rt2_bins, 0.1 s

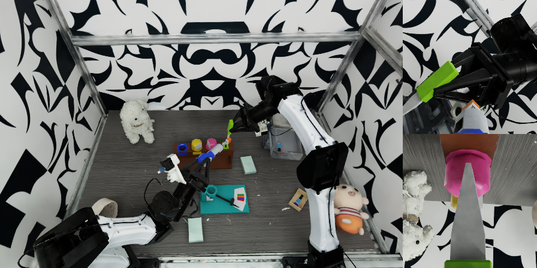R 431 -57 237, 0 74 -68, -100 -4 -5, 24. L 266 57 267, 83 -50 23, -50 -51 70, 40. Camera -124 68 889, 63 -1 -78, -1 -100 0

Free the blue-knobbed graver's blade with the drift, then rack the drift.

0 129 128 124 127 130 128 255 128 128 128 128 128 128 255
